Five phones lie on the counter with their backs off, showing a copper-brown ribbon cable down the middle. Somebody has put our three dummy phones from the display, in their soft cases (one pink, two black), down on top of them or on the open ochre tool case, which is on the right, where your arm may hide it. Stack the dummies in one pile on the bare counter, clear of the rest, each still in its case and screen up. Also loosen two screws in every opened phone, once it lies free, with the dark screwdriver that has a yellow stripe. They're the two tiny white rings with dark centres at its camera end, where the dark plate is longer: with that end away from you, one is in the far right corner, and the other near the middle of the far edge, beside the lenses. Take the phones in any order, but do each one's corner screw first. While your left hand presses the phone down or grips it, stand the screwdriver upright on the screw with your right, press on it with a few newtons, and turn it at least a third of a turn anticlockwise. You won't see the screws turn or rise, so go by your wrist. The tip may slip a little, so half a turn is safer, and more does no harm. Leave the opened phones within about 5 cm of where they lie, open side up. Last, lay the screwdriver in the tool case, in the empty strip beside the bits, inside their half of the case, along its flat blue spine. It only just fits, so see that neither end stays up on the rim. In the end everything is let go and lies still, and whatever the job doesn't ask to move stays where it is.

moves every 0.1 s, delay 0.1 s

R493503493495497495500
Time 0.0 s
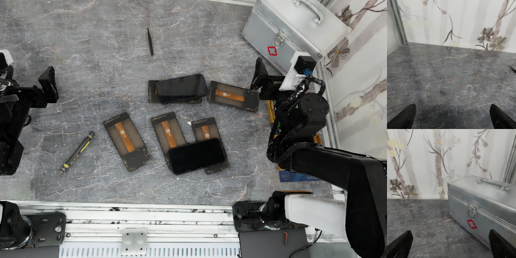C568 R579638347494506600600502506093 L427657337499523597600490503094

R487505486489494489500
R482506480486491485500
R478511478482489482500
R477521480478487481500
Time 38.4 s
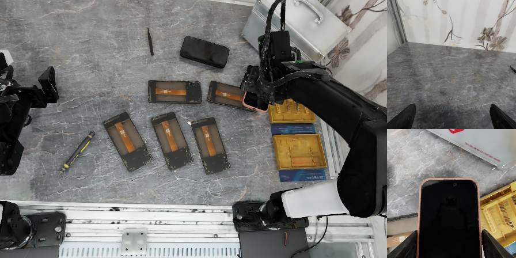C568 R578666343520590540595493469074 L427657337499523597599490503094

R464478544511467506490
R464474547513467506490
R464473547513467506490
R465474545513467506490
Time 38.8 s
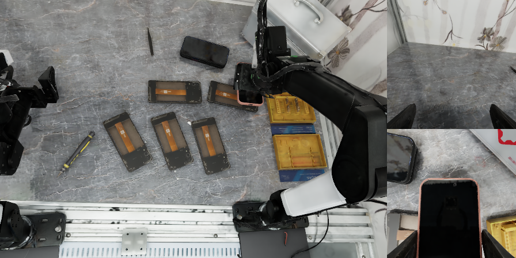C568 R571668349505591541600495498074 L427657337499523597599490503094

R465474544512468506490
R466474543512468507490
R466474542512468507490
R467474539511468507490
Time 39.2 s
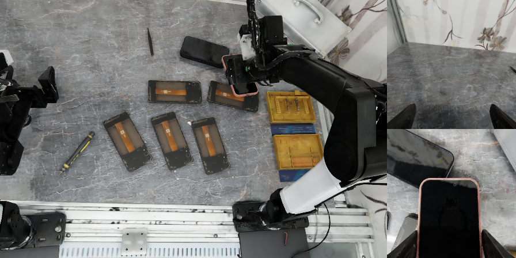C568 R563668356492591541597497526074 L427657337499523597599490503094

R467475536510467507490
R466475534510467507490
R466476532509467507490
R466476530509467507490
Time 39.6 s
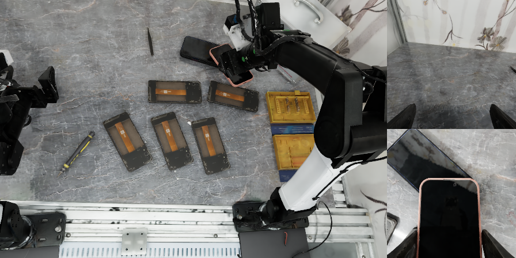C568 R557668364479591537586499552074 L427657337499523597599490503094

R466476529508467508490
R466477527507467508490
R466478526507467508490
R467481523506467508490
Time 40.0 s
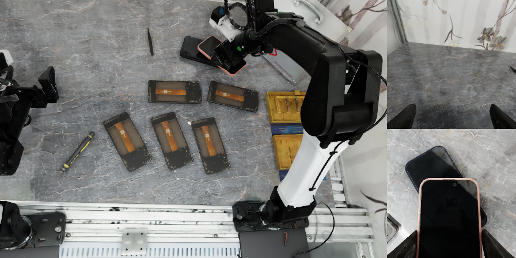C568 R550669371468590529568500574074 L427657337499523597599490503094

R467484520505468508490
R473483512505475509490
R475485507504477509490
R478486504504478509490
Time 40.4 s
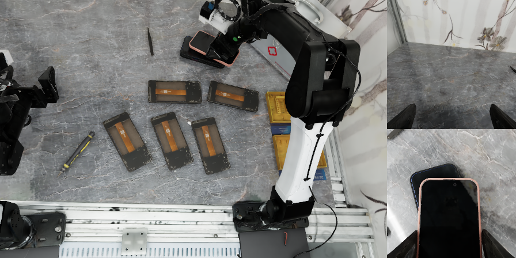C568 R545671377462590520547500588074 L427657337499523597599490503094

R477486509505479509490
R479485508505483510490
R481485505504487510490
R484487502503490509490
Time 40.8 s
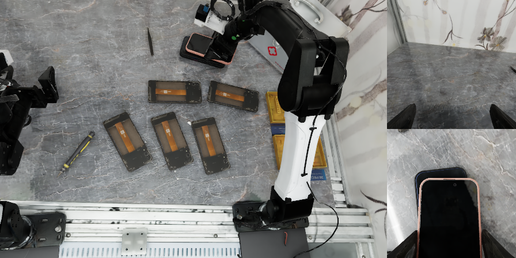C568 R543673379459590514533500594074 L427657337499523597599490503094

R484489502503492509490
R485492502502493509490
R486494502502493509490
R486494501501494509490
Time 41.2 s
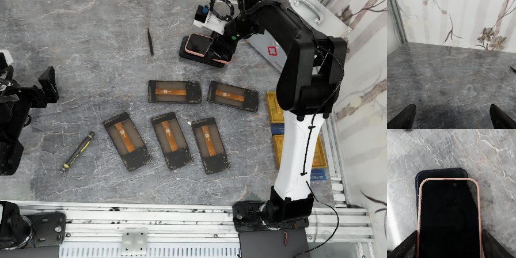C568 R542673379457589513528499596074 L427657337499523597599490503094

R487493501501495508490
R487493500501496508490
R487493500500497507490
R487493500500497507490
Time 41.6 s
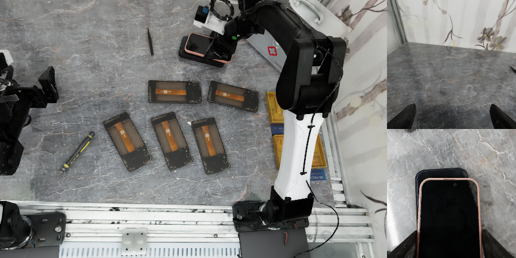C568 R542673379456589513526499597074 L427657337499523597599490503094

R487493500500497507490
R488493499500498507490
R490492499500498506490
R492492499501498505490
